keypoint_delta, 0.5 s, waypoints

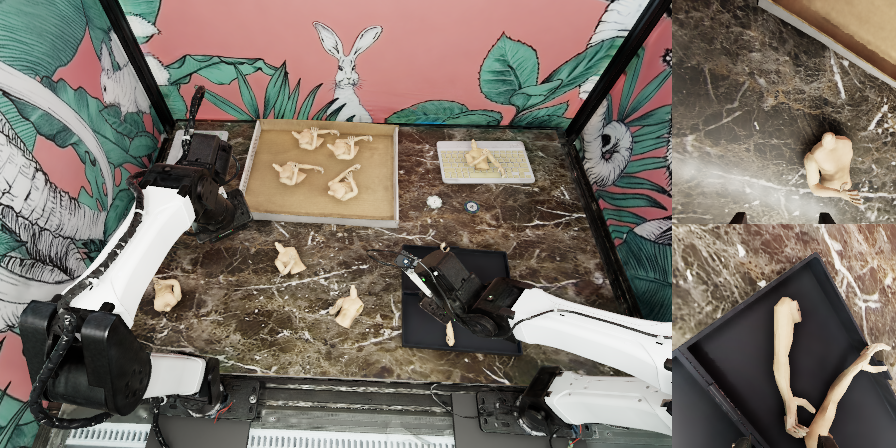R 197 755 338, -5 79 60, 60 -46 65, 29. L -204 664 418, 6 95 32, 90 -19 38, 33. Camera 831, -1 84 54, 100 1 0

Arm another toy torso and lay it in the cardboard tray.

R500500500503498503498502497 L419562354410499516421470511
